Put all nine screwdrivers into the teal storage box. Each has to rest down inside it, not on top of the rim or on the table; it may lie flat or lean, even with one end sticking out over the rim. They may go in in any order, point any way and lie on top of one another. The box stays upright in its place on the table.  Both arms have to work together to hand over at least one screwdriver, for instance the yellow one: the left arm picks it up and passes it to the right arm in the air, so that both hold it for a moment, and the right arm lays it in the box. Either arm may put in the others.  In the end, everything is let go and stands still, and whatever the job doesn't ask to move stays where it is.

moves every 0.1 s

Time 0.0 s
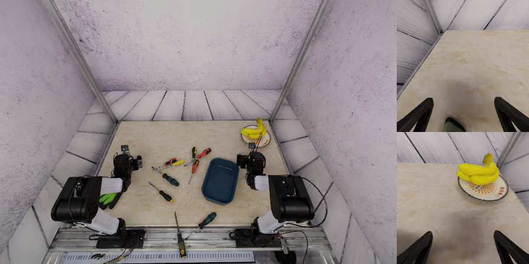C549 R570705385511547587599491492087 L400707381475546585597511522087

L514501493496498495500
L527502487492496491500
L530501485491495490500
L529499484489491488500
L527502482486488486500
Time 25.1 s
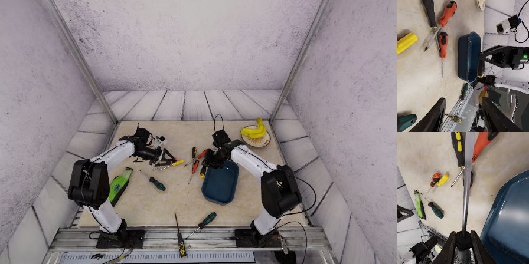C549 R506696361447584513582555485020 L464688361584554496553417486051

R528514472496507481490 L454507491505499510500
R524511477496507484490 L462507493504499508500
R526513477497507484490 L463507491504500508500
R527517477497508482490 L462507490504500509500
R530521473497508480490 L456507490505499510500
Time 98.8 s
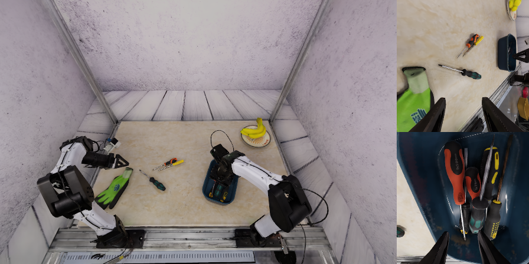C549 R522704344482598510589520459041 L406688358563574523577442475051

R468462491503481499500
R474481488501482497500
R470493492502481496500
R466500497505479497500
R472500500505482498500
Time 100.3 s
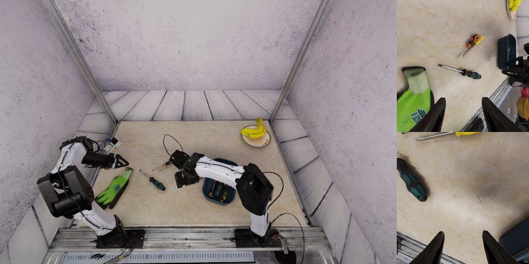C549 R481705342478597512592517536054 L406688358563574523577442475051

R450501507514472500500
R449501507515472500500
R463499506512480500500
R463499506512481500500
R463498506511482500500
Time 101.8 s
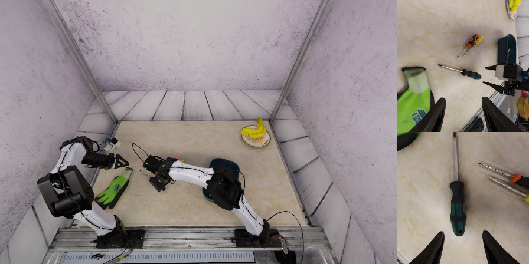C549 R449711345471594519562503578054 L406688358563574523577442475051

R487499499504494499500
R490498499504495499500
R493498498503496499500
R495497498503497499500
R494497498503497499500
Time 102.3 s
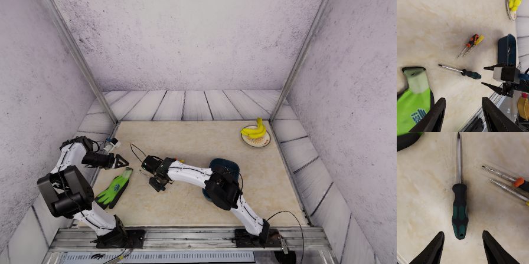C549 R448711345471594519560503580054 L406688358563574523577442475051

R494497498503497499500
R494497498503497500500
R495498498502498500500
R498499499
R499499501
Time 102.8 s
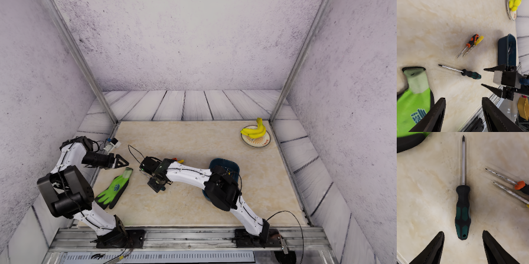C549 R446710345471593520558501581054 L406688358563574523577442475051

hold
hold
hold
R496511503
R494520504
R493526505
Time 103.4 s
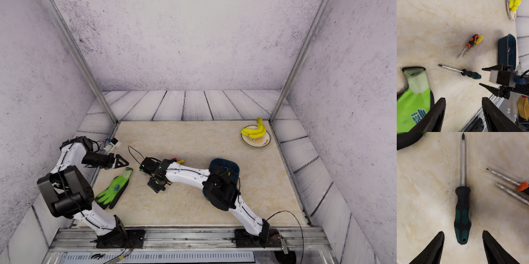C549 R446714345471594520558500581054 L406688358563574523577442475051

R493525504500501500500
R494515504
R494510504
R493507505
R492506505501501503500
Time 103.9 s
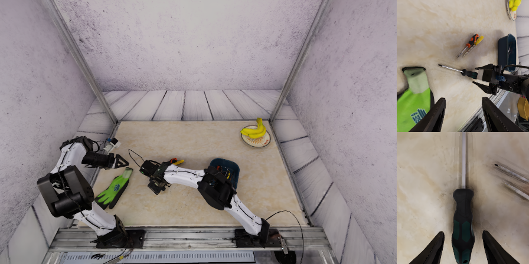C549 R444721346473594520558500581054 L406688358563574523577442475051

R492507505501501503500
R493507505
R494507505
R494507505
R495504505
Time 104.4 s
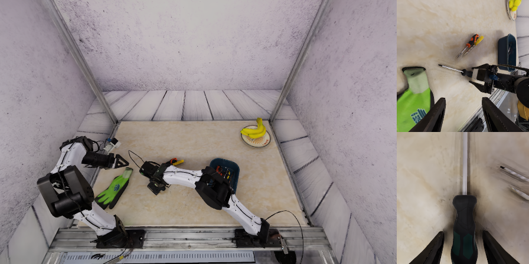C549 R443724347472594520558500581054 L406688358563574523577442475051

R496501504
R497500504
R498500503
R498500503
R498500503
R499500503
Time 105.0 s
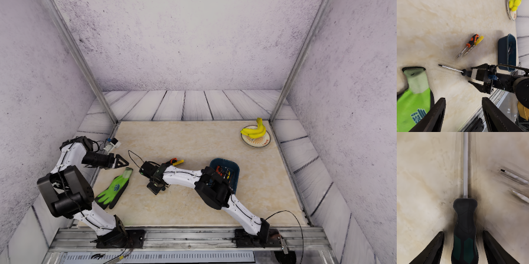C549 R442724347471593521558500581054 L406688358563574523577442475051

R499500502
hold
hold
hold
hold
R500500499500500500460
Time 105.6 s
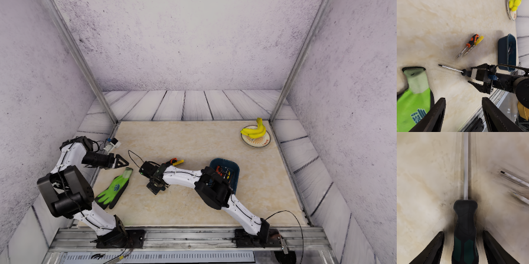C549 R441724347470593521558500581045 L406688358563574523577442475051

R500500499500500500460
R500500500500500500464
R500500500499500500469
R500500499499500500469
R500500499499500500469
R506484498499503499490
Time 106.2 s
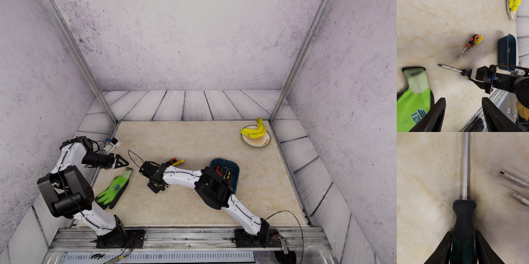C549 R441724347471593521558500581032 L406688358563574523577442475051

R511467498498505499490
R524461496497511499490
R534456496497517499490
R535457498498517500490
R540460501498521500490
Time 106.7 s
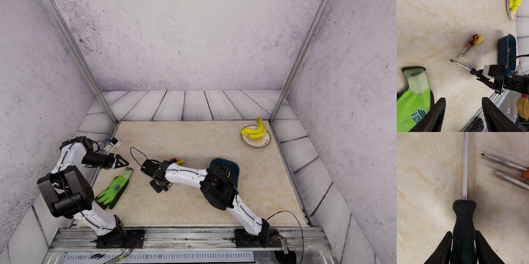C549 R449716345476595520569502573032 L406688358563574523577442475051

R546468501498524499490
R539478501499519498490
R540479500499521498490
R540478500500523499490
R547476499500527498490
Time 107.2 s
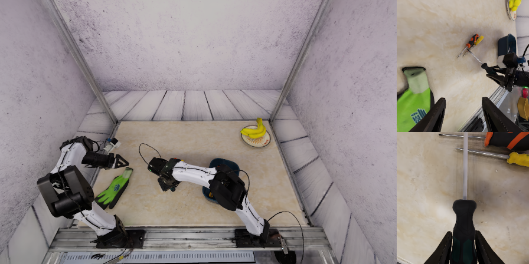C549 R462713344484597520585503553032 L406688358563574523577442475051

R550474500501529498490
R549473501502530498490
R550476500502530498490
R551478499502531497490
R552479498503531497490
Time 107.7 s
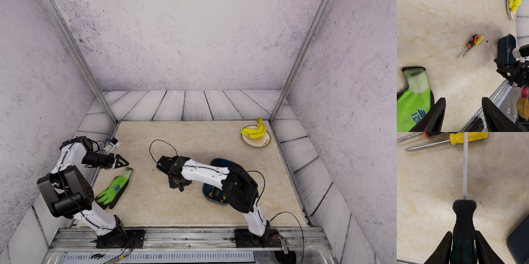C549 R477708343493597522598502521032 L406688358563574523577442475051

R552479498504531496490
R553479498504531496490
R554479498505531496490
R556480498505530496490
R558480496506530496490
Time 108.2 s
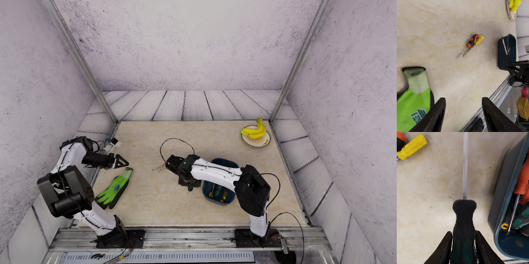C549 R492703341504597524599500485032 L406688358563574523577442475051

R558480496507530495490
R560482496507530495490
R562484496508529495490
R551487496506522495490
R549497496507520495490
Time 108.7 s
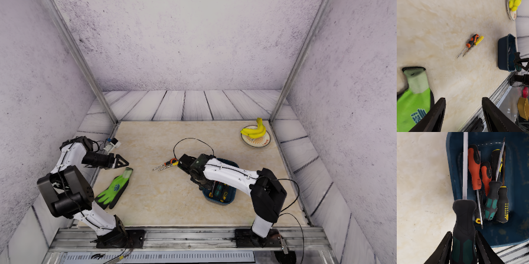C549 R508700340514596526589500454032 L406688358563574523577442475051

R546506496507519495490
R546512495507518494490
R533513499507513496490
R519513503507507498490
R513513504506504499490
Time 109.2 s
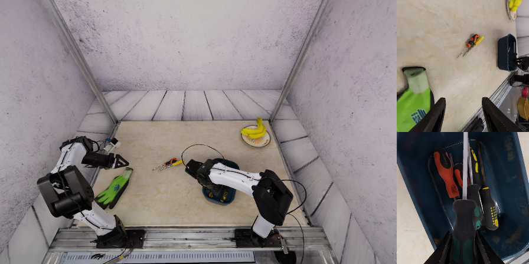C549 R518707338521595525580498441032 L406688358563574523577442475051

R511511504505502498490
R511509504505502497490
R511508503504501497490
R513509501503501496490
R514510500502501495490
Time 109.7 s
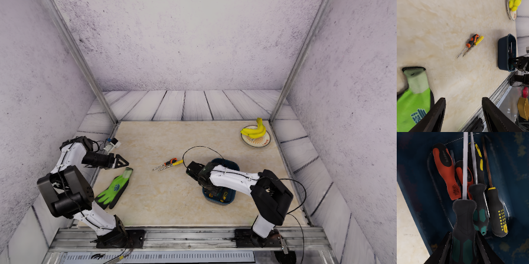C549 R517711339518594527580502440032 L406688358563574523577442475051

R514510500502501494490
R514510500502501494490
R515507500502501495490
R515503500502501495490
R514501500502500495490
